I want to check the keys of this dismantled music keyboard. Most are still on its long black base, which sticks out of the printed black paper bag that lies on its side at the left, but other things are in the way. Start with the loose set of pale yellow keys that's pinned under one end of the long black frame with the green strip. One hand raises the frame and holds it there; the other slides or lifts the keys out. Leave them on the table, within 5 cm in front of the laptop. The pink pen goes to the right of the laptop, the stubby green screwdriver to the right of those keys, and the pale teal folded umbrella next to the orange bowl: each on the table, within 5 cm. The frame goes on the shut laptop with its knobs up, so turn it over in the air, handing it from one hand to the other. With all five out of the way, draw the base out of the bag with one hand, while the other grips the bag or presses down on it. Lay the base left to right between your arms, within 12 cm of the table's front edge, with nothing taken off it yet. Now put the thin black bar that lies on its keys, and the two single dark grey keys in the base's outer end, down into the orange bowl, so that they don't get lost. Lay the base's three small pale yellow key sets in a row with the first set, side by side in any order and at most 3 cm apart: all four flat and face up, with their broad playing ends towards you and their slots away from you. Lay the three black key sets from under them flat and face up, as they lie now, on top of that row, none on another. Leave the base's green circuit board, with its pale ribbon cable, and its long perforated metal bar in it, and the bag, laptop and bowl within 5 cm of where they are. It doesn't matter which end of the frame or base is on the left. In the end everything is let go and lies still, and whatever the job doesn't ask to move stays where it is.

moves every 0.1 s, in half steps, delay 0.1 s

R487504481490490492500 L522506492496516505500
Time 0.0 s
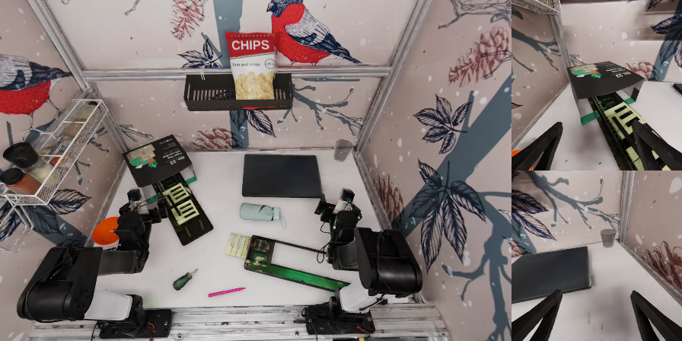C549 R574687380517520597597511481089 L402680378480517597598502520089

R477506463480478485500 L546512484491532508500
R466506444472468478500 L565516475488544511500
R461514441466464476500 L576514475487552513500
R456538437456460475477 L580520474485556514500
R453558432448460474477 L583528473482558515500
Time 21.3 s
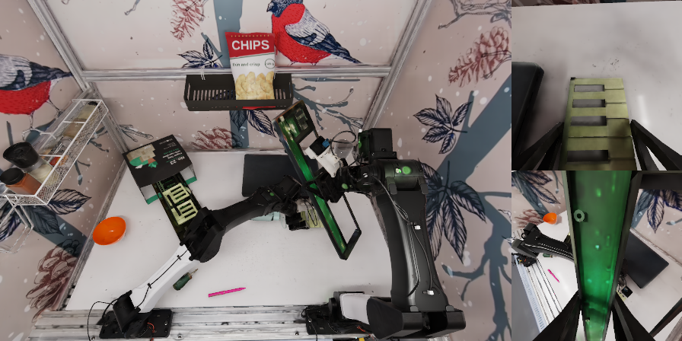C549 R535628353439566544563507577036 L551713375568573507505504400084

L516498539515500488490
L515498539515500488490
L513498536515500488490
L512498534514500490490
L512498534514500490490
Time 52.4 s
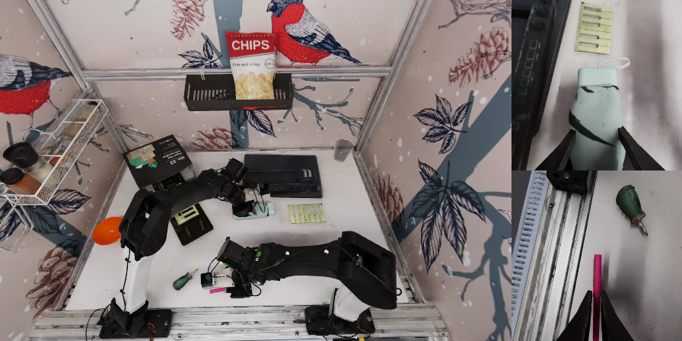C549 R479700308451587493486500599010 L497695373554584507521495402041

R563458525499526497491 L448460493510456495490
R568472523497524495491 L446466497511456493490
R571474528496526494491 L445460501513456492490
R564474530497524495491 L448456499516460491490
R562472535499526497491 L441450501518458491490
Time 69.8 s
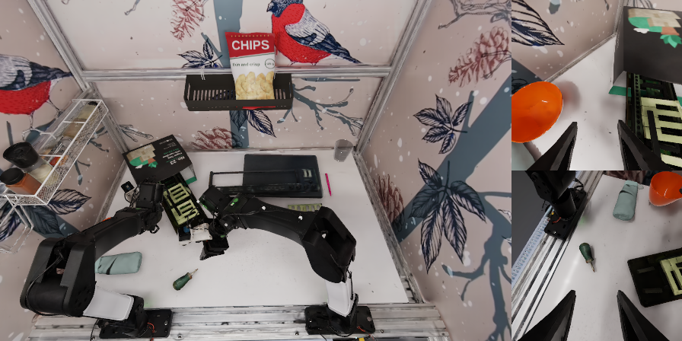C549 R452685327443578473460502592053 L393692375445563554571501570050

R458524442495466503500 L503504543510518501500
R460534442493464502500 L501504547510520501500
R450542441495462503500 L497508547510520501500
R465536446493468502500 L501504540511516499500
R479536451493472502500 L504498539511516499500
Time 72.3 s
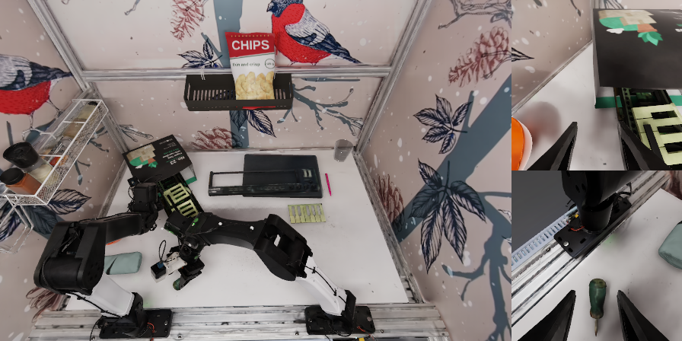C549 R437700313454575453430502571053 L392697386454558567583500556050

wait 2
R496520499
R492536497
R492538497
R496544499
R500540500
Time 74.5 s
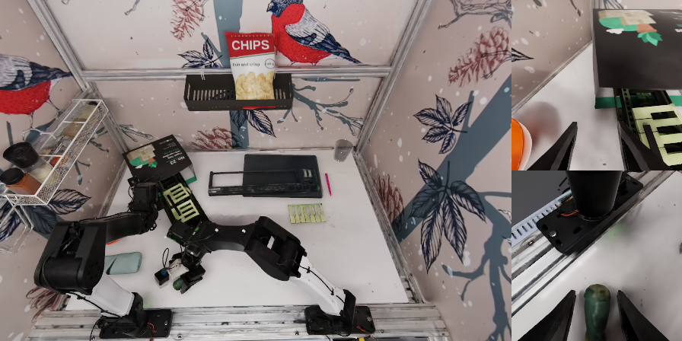C549 R436712312454575453430502571053 L392697386454558567583500556050

hold
hold
hold
hold
R499500502502500501465
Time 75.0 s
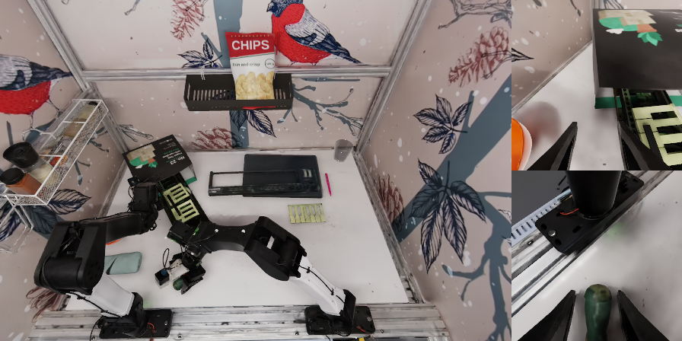C549 R436712312454575453430502571053 L392697386454558567583500556050

R499500502502500501465
R499498502502500501482
R499498502502500501486
R499500502502500501486
R499500502502500501486
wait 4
R501472503
R501444503
R521420513500506500490
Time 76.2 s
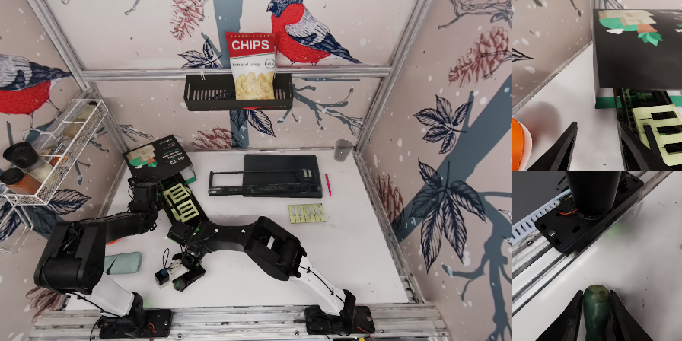C549 R436713312455576453430502571033 L392697386454558567583500556050

R537396523501514503490
R556396535502522507490
R569412546500528506490
R572436556500532506490
R546458545500524506490
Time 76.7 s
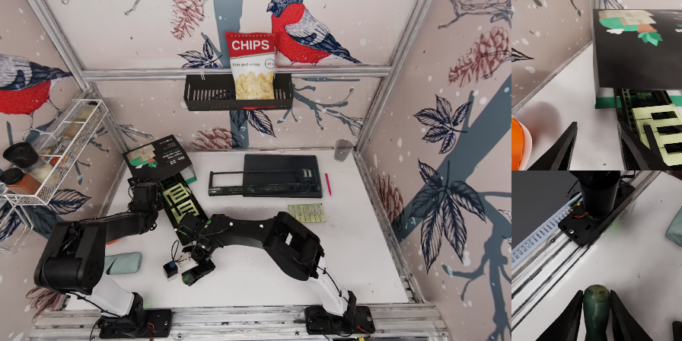C549 R449702316452577458439504579033 L392697386454558567583500556050

R545464542502524507490
R546462545503526509490
R563460546503528509490
R542454544504524512490
R540456549506524513490
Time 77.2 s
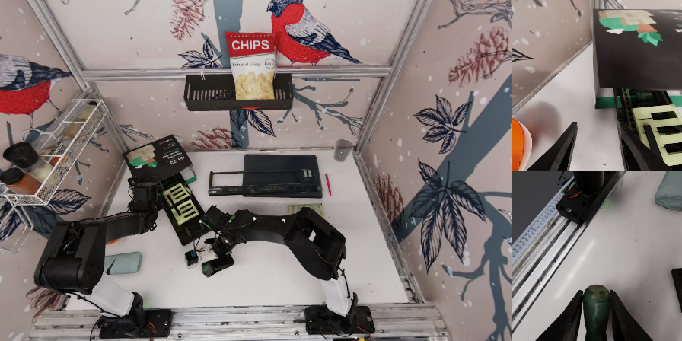C549 R462702323447578466453506588033 L392697386454558567583500556050

R545462549504524512490
R562468548503528509490
R546466541503522509490
R544464544505522510490
R547466547505524510490
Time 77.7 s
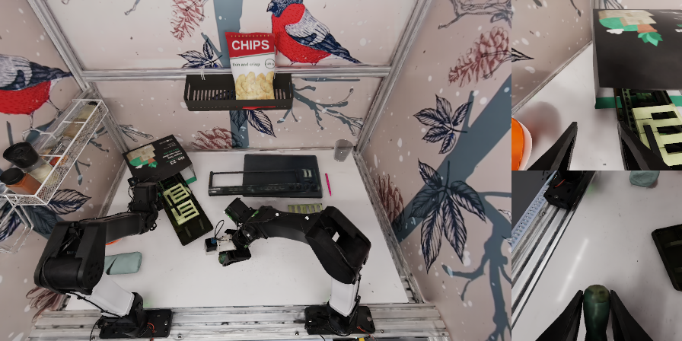C549 R474701330442577476467505594033 L392697386454558567583500556050

R564470549506528508490
R549470542506522508490
R549468544506522508490
R552470545506522508490
R566474547504526508490
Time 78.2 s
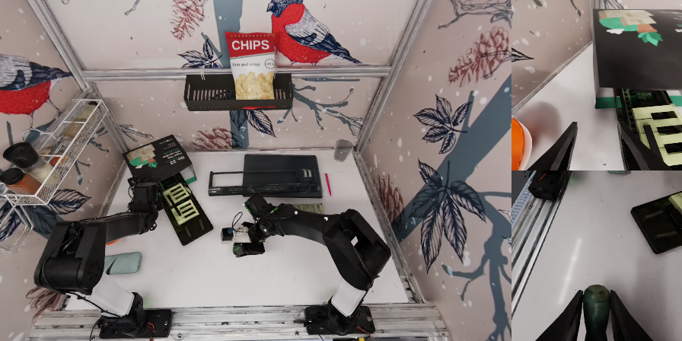C549 R486700337439578485482504598033 L392697386454558567583500556050

R550472540504522508490
R549472537506520508490
R553474537506520508490
R568476544504524508490
R552474539506520508490
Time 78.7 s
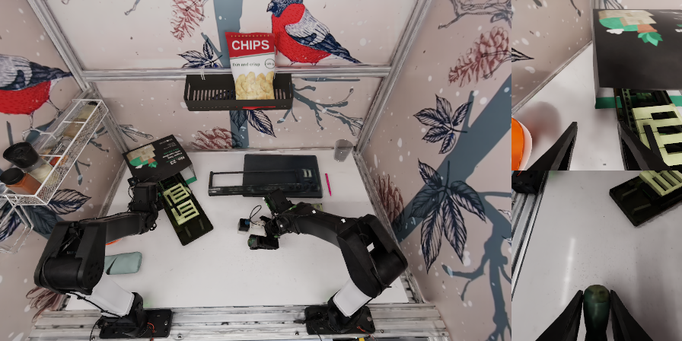C549 R502700346437578499503504600033 L392697386454558567583500556050

R550474534506516508490
R555474531504516508490
R565474539504520508490
R553474530504516508490
R549476523504514508490
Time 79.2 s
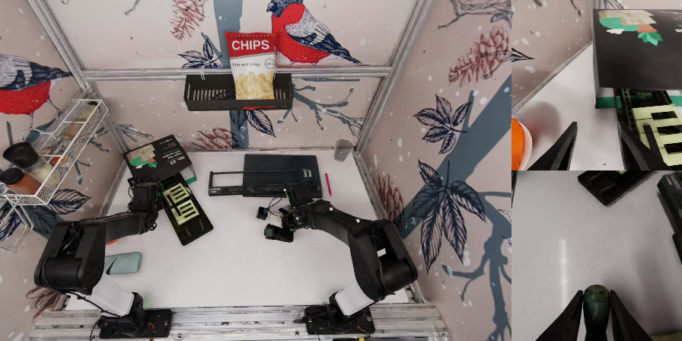C549 R515699354438578510519502598033 L392697386454558567583500556050

R553476524504516508490
R565476532504520508490
R552476528504514508490
R549474525504514508490
R551474530503514509490
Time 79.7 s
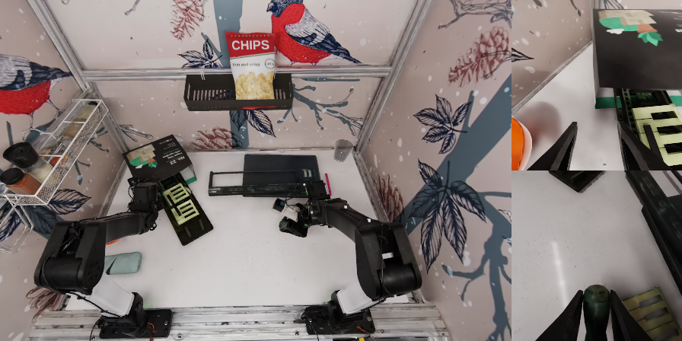C549 R526700359441578518532502595033 L392697386454558567583500556050

R563474538505520510490
R550474534506514508490
R547474537506514508490
R549474542506516508490
R561474550506520508490
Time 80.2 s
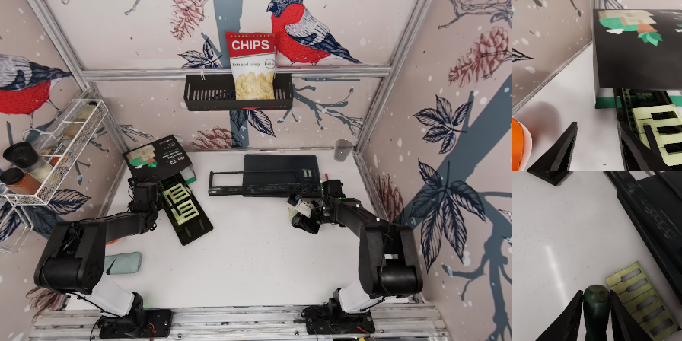C549 R539700365444578527545502589033 L392697386454558567583500556050

R551474542506516508490
R549474542506514508490
R555474544506516508490
R565474551506520506490
R551474542506516506490
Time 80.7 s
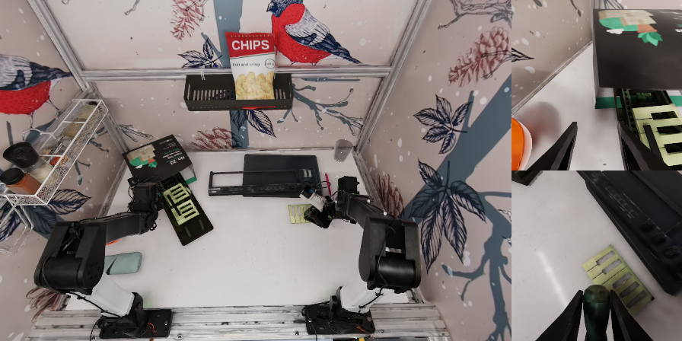C549 R554700373449578537560502580033 L392697386454558567583500556050

R551476542506516506490
R558478547506520506490
R572480556506524506490
R560478547506520506490
R559484549509520505490
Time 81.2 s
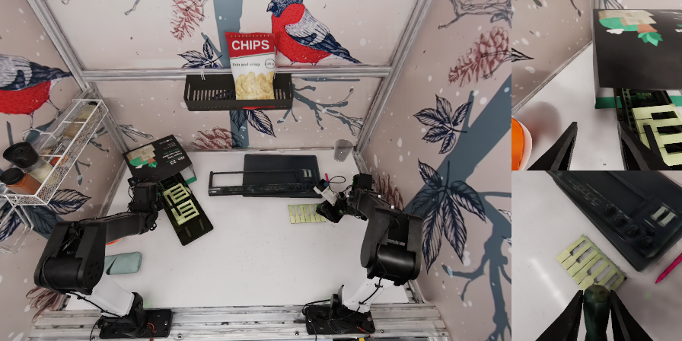C549 R565700378454578542570503571033 L392697386454558567583500556050

R563490551507524504490
R574496556508528503490
R563492551508522503490
R554502546510520501490
R543510542510516501490
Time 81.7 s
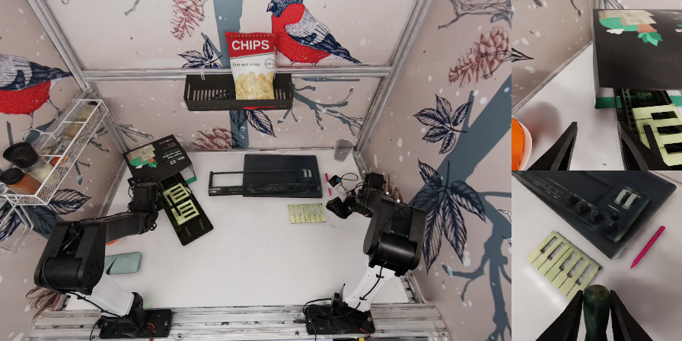C549 R575703384459577548579504561033 L392697386454558567583500556050

R542518539508514501490
R540518532506514500490
R533510528507512498490
R523504525509508499490
R516504520509504499490
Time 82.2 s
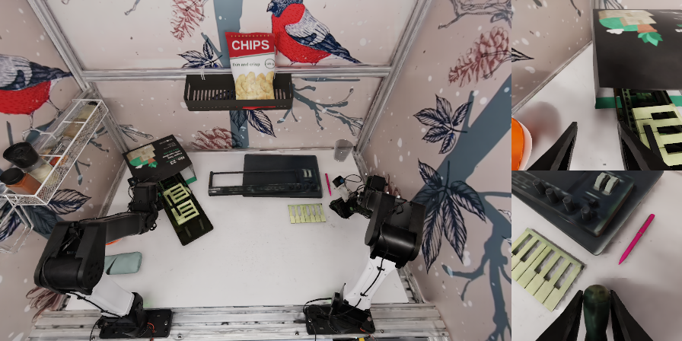C549 R580709387463577552583503556033 L392697386454558567583500556050

R513510513506504500490
R510514508
R510512508
R511512510
R509508509
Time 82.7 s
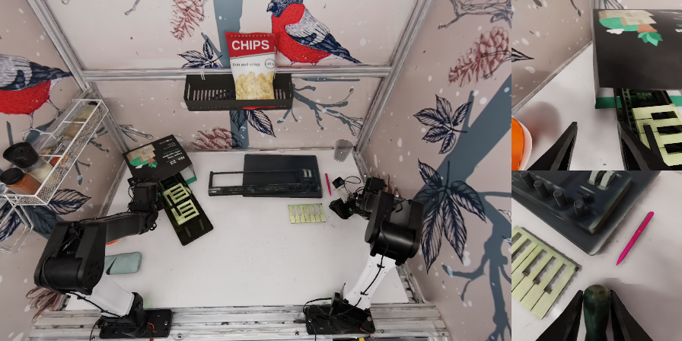C549 R580712388463577553583502556033 L392697386454558567583500556050

R510504508
R509500505
R509500505
R507500504
R508500503
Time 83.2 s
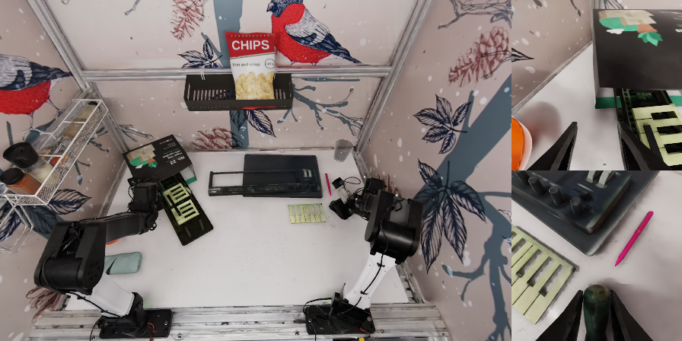C549 R580713389464576554583501556033 L392697386454558567583500556050

R508500503
R508500503
R504498501
hold
hold
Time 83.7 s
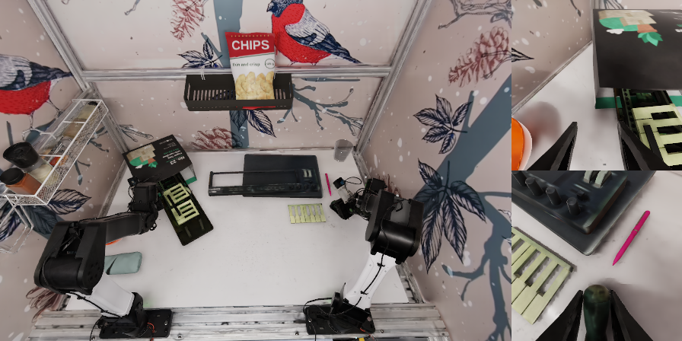C549 R581713389464576555584501555033 L392697386454558567583501556050

hold
R501500503499500502518
R499500502499500502518
R499498502500498500514
R499490504
R498490506
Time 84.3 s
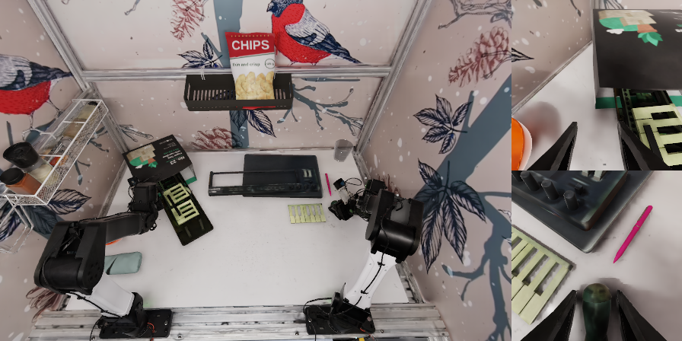C549 R582714388463576554584502554050 L392697386454558567583500556050

R499490504
R499464504
R497438501
R481410500501498498500
R465390499
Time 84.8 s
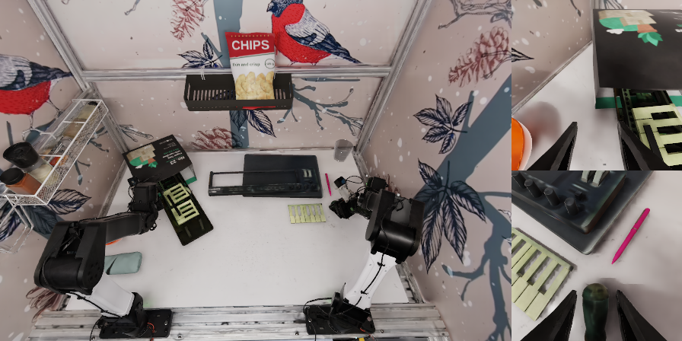C549 R582709389463576553584503554050 L392697386454558567583500556050

R441404493499500496471
R422432487493500496471
R418456481487504496485
R447474482487506496500
R449482483489508494500
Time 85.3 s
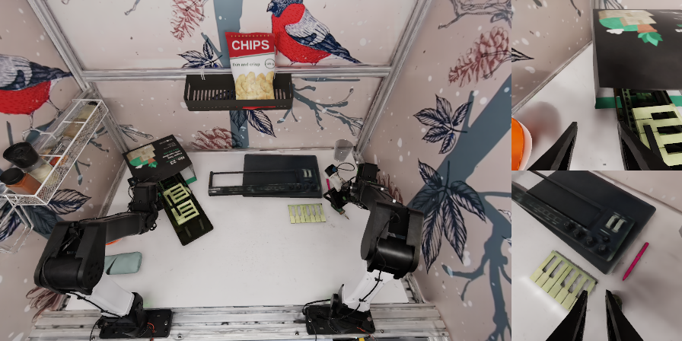C549 R566694388462578550581503558022 L392697386454558567583501556050

R444486485492510493500
R429484487494508492500
R441488489496508492500
R446496486494510492500
R444502485492512491500
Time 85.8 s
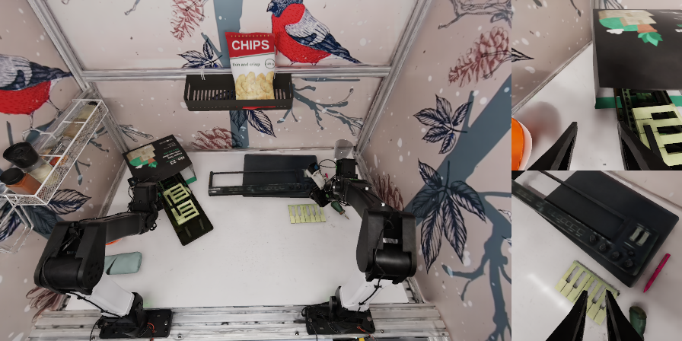C549 R553692387463580547581503558022 L392697386454558567583501556050

R434502484492510491500
R444500485496508492500
R448498487496510492500
R447496489496512492500
R434494489496512492500
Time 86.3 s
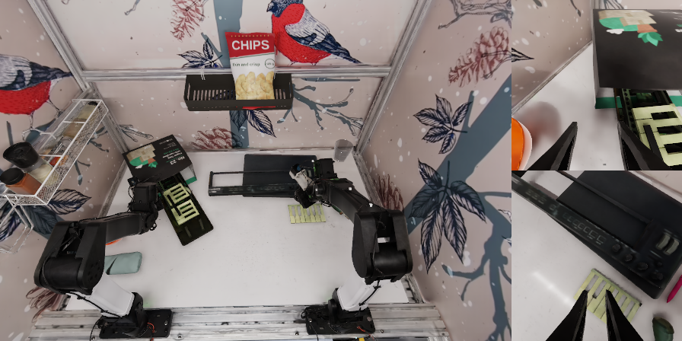C549 R538693385466584543582503558022 L392697386454558567583501556050

R445492494500508494500
R447488501500510494500
R446488505501512492500
R433492505499512491500
R443502500498508493500
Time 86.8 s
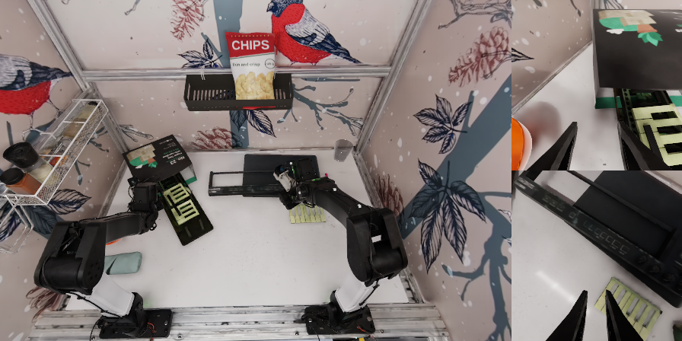C549 R523691383468586541581503558022 L392697386454558567583501556050

R448508499496510492500
R446506499494512492500
R432502502497510491500
R441500501498508493500
R446504499496510492500
